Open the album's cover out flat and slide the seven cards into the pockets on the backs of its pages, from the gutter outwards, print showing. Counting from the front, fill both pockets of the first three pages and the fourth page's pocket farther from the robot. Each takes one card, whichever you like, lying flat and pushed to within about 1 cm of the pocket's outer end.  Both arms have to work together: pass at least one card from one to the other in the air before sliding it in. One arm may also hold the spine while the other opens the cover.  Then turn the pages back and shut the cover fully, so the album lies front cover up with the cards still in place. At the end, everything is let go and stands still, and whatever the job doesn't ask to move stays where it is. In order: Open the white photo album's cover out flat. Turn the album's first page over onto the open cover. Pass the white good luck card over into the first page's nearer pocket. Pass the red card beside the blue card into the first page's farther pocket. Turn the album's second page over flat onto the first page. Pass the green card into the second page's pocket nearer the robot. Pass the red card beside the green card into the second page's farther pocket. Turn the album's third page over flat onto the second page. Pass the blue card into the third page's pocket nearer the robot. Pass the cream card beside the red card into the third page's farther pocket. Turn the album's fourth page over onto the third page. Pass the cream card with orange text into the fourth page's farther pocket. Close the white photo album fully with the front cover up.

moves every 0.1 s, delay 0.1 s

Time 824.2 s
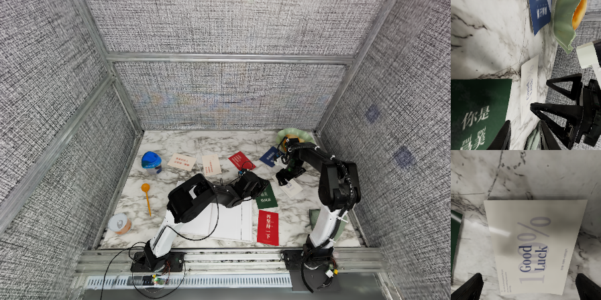C550 R579706375502600501584497554091 L552701368576544549537410523029

L499502499
L498503499
L498504499
L498504499
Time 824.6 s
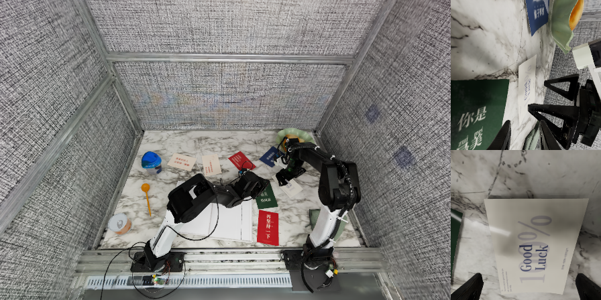C550 R579706375502600501584498554091 L552701368576543549536410522029

L499502499
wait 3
R500509500 L499501500
R500517500 L499502499499501501500
R499522500 L499501499
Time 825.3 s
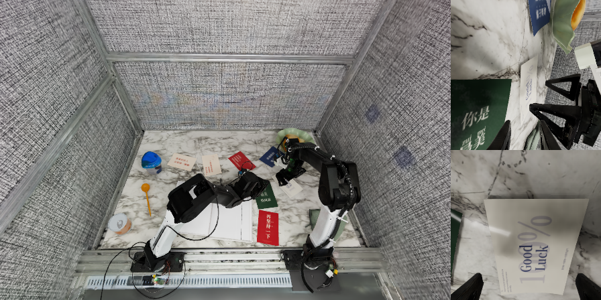C550 R579706375502600501584498554091 L551701368576543549537410523029

R499522501
R499518501501501501500
R499515500500501501500
R499510500
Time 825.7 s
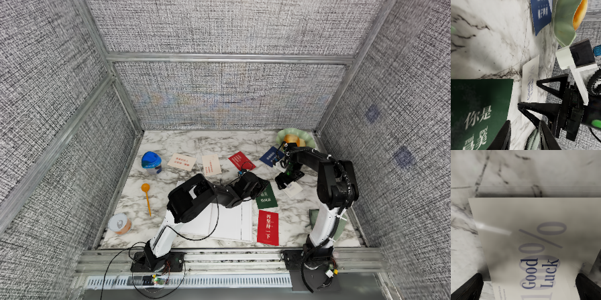C550 R579712374503600499584498554091 L551702368575544549538410523029

R499509499
R499509499
R499509499 L501498500
R500509499500501500495 L501497500
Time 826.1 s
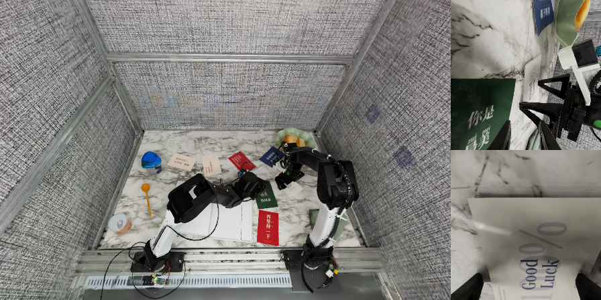C550 R579712374503600499584498554091 L551703368575545548538411524029

R501509500500501500495 L501497500
R500509499499501501495 L501497500
R500509499499501501495 L501498501
R500508499499501501495 L501497501
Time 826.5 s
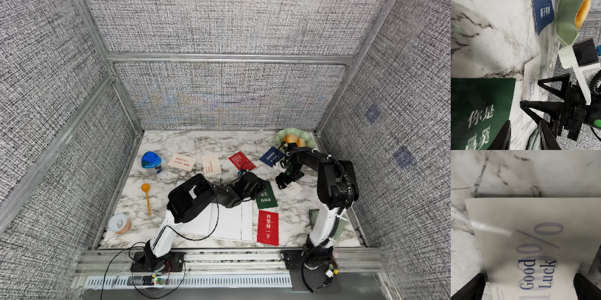C550 R579712374502600499584498554086 L551703368575545548538411524029

R499508498498500502495 L501497501
R498508496496500504495 L501498500
R497508495495500506495 L501498501
R496507495493500508495 L506501504
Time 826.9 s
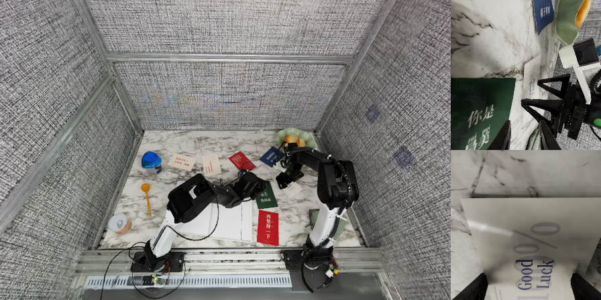C550 R580712374502600500585498553081 L551703368575545548538411524029

R496507494492500509495 L512504508
R495507493491500511495 L517507511
R495507491489499512495 L519514512
R495506491489499513509 L516520510
